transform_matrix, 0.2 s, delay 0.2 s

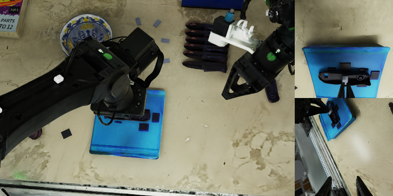R 254 -129 138, -34 56 -76, 59 -50 -63, 39. L 236 82 61, 0 -7 -100, -12 -99 7, 0. Camera 3 2 860, 31 4 -95, 1 -100 -4
right matrix: 0.732 0.592 -0.337 0.254 0.662 -0.501 0.557 -0.129 0.161 -0.631 -0.759 0.138; gripper: 0.039
left matrix: 0.993 -0.120 0.005 0.236 -0.119 -0.990 -0.074 0.082 0.014 0.073 -0.997 0.061; gripper: 0.000

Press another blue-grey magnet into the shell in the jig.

right matrix: 0.731 0.594 -0.337 0.254 0.663 -0.500 0.558 -0.129 0.163 -0.631 -0.759 0.138; gripper: 0.038
left matrix: 0.993 -0.119 -0.007 0.235 -0.119 -0.991 -0.061 0.082 0.001 0.062 -0.998 0.050
